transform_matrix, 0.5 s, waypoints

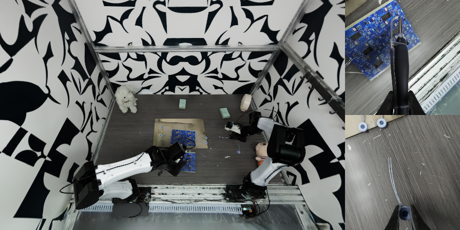R 319 -307 48, 18 46 -87, 93 -36 0, 16. L 104 64 115, 8 -36 -93, -65 -73 23, 18. Camera -131 93 900, 60 -2 -80, -3 -100 0
right matrix: 0.317 0.932 0.176 0.319 0.812 -0.363 0.456 -0.307 0.489 -0.002 -0.872 0.048; gripper: 0.016
left matrix: 0.759 -0.647 0.077 0.104 -0.583 -0.727 -0.361 0.064 0.290 0.229 -0.929 0.115; gripper: 0.018

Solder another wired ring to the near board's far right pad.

right matrix: 0.286 0.940 0.188 0.216 0.786 -0.342 0.515 -0.165 0.549 0.000 -0.836 0.051; gripper: 0.013
left matrix: 0.759 -0.647 0.077 0.104 -0.583 -0.727 -0.362 0.064 0.290 0.230 -0.929 0.115; gripper: 0.000
